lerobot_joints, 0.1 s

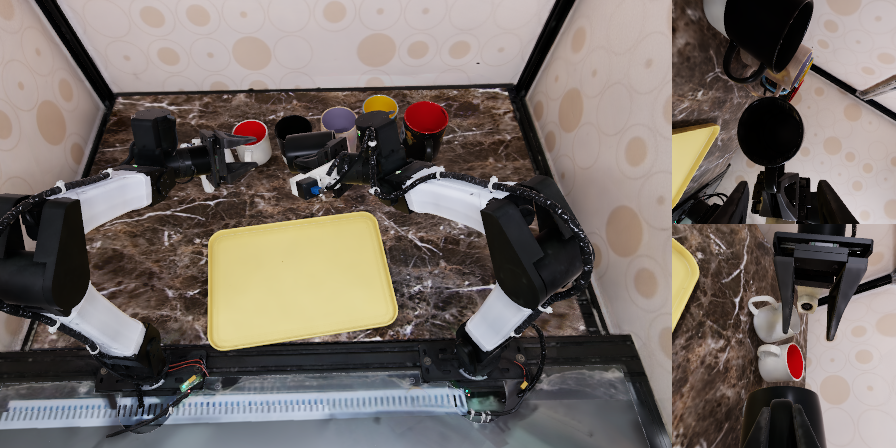R joints 31 93 54 13 -32 -79, 344 11 180, 37 85 -36, 52 13 84, 15. L joints -8 93 51 12 53 -94, 385 118 175, 41 -87 -29, 53 -3 84, 45. Camera -167 -45 821, 51 -1 -86, -3 -100 -1
{"right_j1.pos": 31.4, "right_j2.pos": 92.6, "right_j3.pos": 54.0, "right_j4.pos": 13.3, "right_j5.pos": -31.9, "right_j6.pos": -79.1, "right_grip.pos": 16, "left_j1.pos": -7.7, "left_j2.pos": 92.6, "left_j3.pos": 50.8, "left_j4.pos": 12.3, "left_j5.pos": 53.3, "left_j6.pos": -93.6, "left_grip.pos": 48}

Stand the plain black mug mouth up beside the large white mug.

{"right_j1.pos": 31.3, "right_j2.pos": 91.4, "right_j3.pos": 56.8, "right_j4.pos": 20.6, "right_j5.pos": -34.6, "right_j6.pos": -78.8, "right_grip.pos": 0, "left_j1.pos": -8.0, "left_j2.pos": 89.7, "left_j3.pos": 49.7, "left_j4.pos": 17.2, "left_j5.pos": 53.8, "left_j6.pos": -94.5, "left_grip.pos": 50}
